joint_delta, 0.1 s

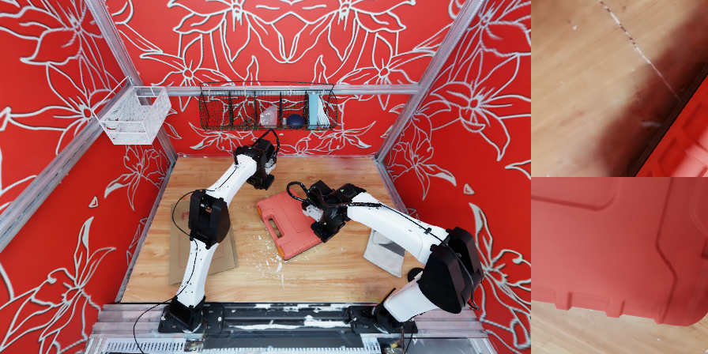R joints 35 94 74 -68 -1 -1, 239 -136 107, 0 3 -100, 58 -81 -2, 0. L joints -25 134 129 -70 0 5, 460 81 109, 22 -12 -97, -51 -86 -2, 0. Camera -59 63 787, 65 1 -76, 0 -100 -1

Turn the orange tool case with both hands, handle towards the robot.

R514485453526508519500 L510534531494501485500
